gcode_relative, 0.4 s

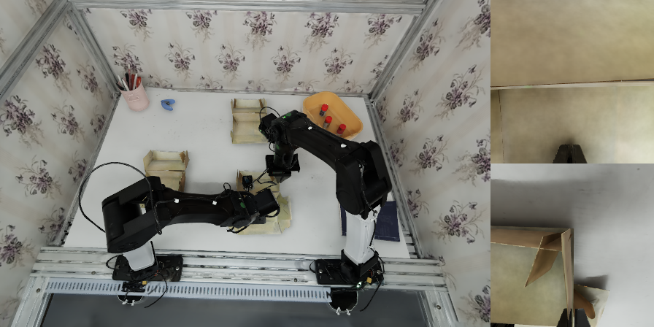R 276 -98 72, -18 0 -98, 5 -100 -1, 1. L 180 -12 17, 38 -19 -91, -1 -98 20, 0. Camera -118 15 832, 51 0 -86, 2 -100 1

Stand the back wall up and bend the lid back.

T1 G91 G1 X0.3 Y-0.1 Z0.8 A-0.1 B0.1 C-0.3 S0.0
T2 G91 G1 X0.4 Y-0.8 Z3.3 A0.1 B-0.2 C-0.2 S0.0
